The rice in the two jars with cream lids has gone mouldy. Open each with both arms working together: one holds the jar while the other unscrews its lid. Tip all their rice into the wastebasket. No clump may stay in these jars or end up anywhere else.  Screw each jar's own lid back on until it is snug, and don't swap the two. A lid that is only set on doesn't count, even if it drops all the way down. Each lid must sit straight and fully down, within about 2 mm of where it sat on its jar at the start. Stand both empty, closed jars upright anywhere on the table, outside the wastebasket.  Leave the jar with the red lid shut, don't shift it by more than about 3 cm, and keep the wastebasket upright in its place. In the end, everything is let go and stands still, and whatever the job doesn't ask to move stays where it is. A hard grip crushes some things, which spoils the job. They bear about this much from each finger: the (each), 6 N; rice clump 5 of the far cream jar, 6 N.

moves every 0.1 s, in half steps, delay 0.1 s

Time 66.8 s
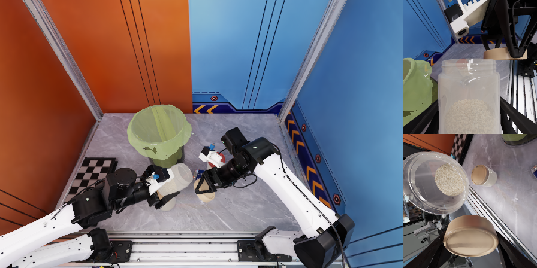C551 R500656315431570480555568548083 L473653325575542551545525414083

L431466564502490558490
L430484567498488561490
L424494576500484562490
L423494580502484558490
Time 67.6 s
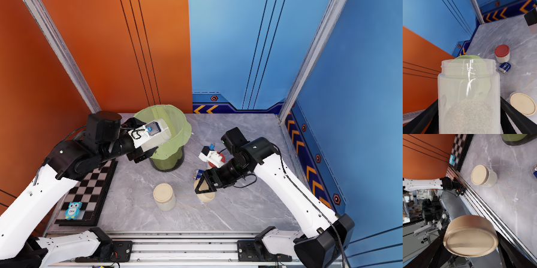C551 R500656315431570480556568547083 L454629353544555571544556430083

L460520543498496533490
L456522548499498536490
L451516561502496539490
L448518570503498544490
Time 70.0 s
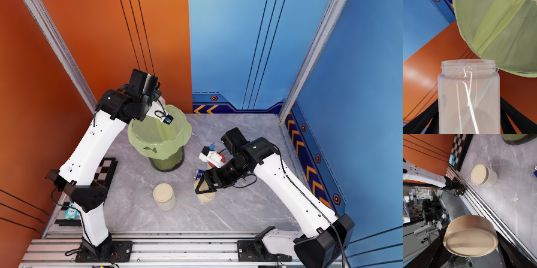C551 R500657315431570480556568547083 L445623391484556582440560447083

L497548490477498543490
L495554490475498544490
L495552492476498547490
L497550492476498551490
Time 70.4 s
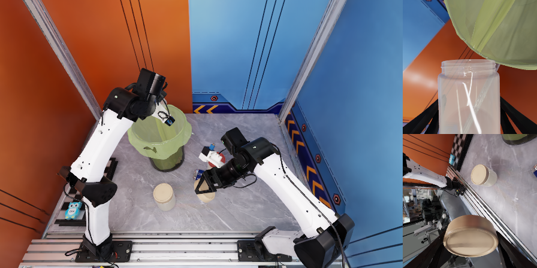C551 R500657315431570480556568547083 L447622392478554581432551448083

L495552492476498547490
L489552489477496538490
L482554487475494531490
L480550486477494526490
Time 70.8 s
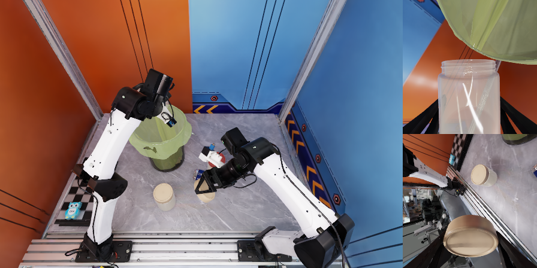C551 R500657315431570480556568547083 L449622392474552581426543449083

L483548487481494523490
L485552490479494522490
L489546489482496519490
L490518488489498511490
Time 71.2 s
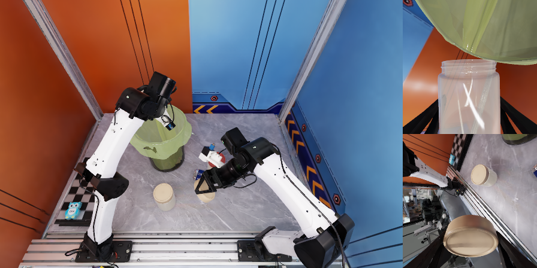C551 R500657315431570480556568547083 L448626392469554578424535445083

L493510491493498508490
L493500491
L497502497
L500512500
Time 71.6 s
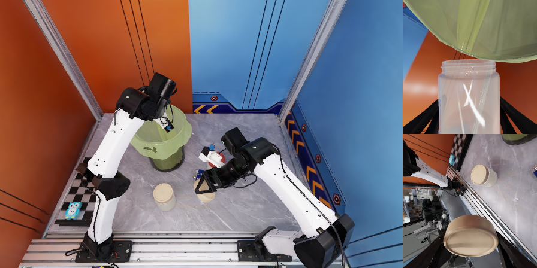C551 R500657315431570480556568547083 L447626390466555576423531444083

L503512503
L505508504
L503500503
L502496501
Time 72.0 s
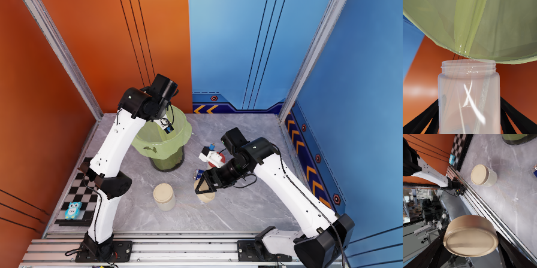C551 R500657315431570480556568547083 L447629391465556575423528443083

L500494500
hold
hold
hold
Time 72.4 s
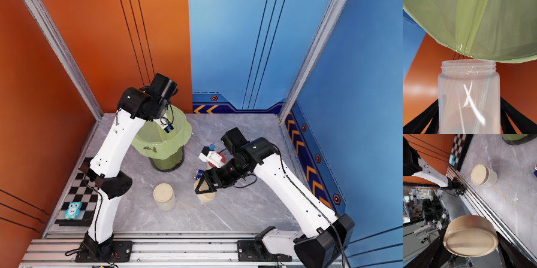C551 R500657315431570480556568547083 L447627391465556576423529443083

L502504501
hold
hold
hold
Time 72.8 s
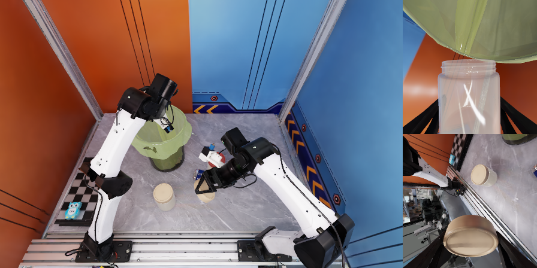C551 R500657315431570480556568547083 L447628391465556575423529443083

hold
L511500476500500483490
L520498452498500467490
L528492427496500454490
L527466412505498442490
L522448408510496435490
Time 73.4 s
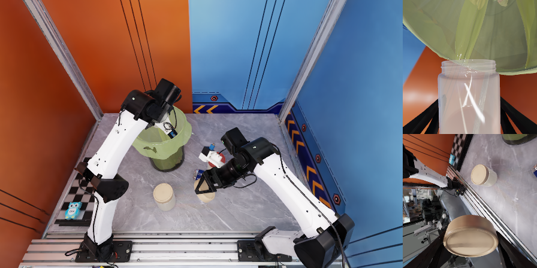C551 R500657315431570480556568547083 L450633385471564571426532441083

L519454409508494434490
L525468417503494435490
L531484424499494435490
L536498428496496437490
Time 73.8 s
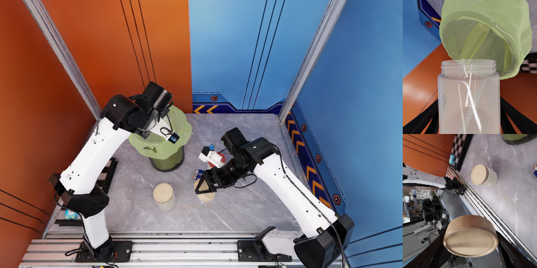C551 R500657315431570480556568547083 L453628371487569571439551439083

L536502428494496436490
L536504428494494436490
L539502431493494433490
L540508434491494433490
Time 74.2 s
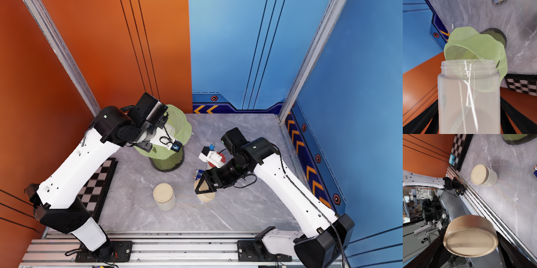C551 R500657315431570480556568547083 L457633359502575566455560434083

L543516437489494434490
L546522436489492434490
L547524437489494434490
L549528437487494433490
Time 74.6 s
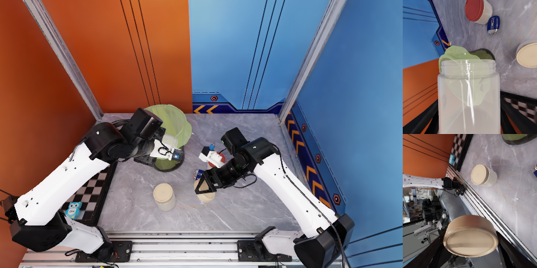C551 R500657315431570480556568547083 L460640349518578560473563427083

L548528441488494431490
L542506462493494444490
L542508462493496446490
L546512462494496442490
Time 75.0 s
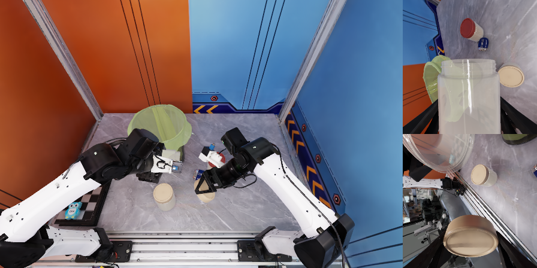C551 R500657315431570480556568547083 L464649339532577554490560421083

L537510465495498451490
L539514459491498450490
L545510461490498443490
L546524451487498437490
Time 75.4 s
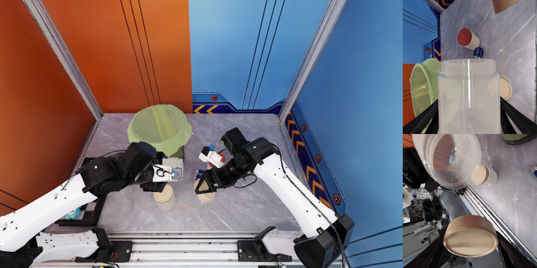C551 R500657315431570480556568547083 L467657333543574551503555417083

L548526446484498434490
L553512450483500432490
L558502454484500430490
L560492459483500427490
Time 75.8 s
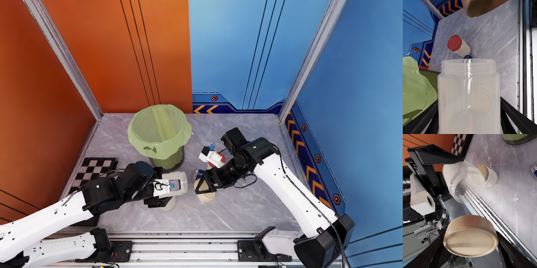C551 R500657315431570480556568547083 L470669324556569545516544412083

L564490456483502427490
R503504499 L564482460484502430490
R503506499 L562474466486502435490
R503506499 L557464473490502441490
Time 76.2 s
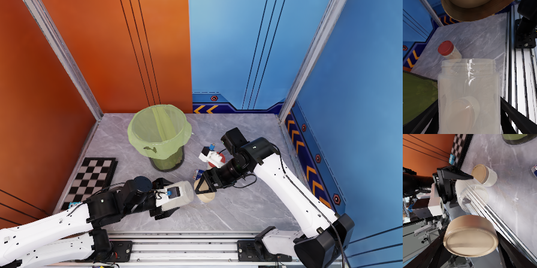C551 R500657314431570480556568547083 L475677317570560539527528408083

L545454483498502450490
R497502501 L538450484500502455490
R496504500 L534452485500502460490
R496504499 L529458485500502461490
